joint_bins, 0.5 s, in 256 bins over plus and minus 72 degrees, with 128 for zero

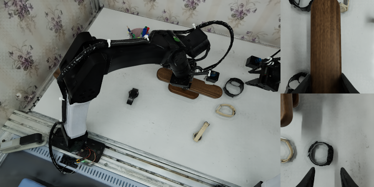R joints -4 112 90 -53 -32 -92, 424 -234 117, 26 53 -81, 96 -2 29, 44. L joints -43 110 91 -46 6 50, 333 -15 113, 24 -33 -91, -97 0 -26, 49. Camera -100 14 714, 47 17 -87, 33 -94 -1

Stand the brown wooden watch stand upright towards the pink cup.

128 128 128 128 128 128 119 128 129 124 133 128 128 19
